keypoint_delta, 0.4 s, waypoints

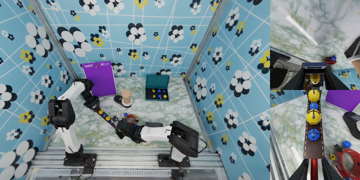R -122 794 300, -59 66 46, 62 1 79, 31. L -291 763 430, 29 92 -26, 62 2 78, 40. Camera 880, 0 78 63, 100 0 0

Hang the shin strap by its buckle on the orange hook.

R512500491498502495503502502 L495500503470502473520504536
